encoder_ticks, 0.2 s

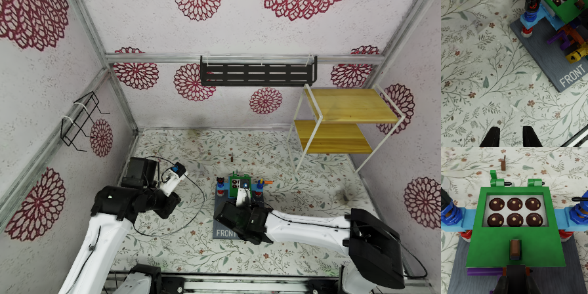R joints 66 103 66 -27 44 58, 266 11 116, 78 0 -63, -2 -100 -3, 16. L joints -8 57 62 -67 15 26, 219 232 229, 43 -32 -85, -61 -79 -1, 19. Camera -74 76 833, 65 2 -76, 2 -100 -1
2804,3217,2796,1736,2550,2709,16,1960,2699,2753,1288,2219,2340,19

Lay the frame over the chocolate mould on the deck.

2800,3223,2792,1737,2528,2708,12,1960,2699,2753,1288,2219,2340,19
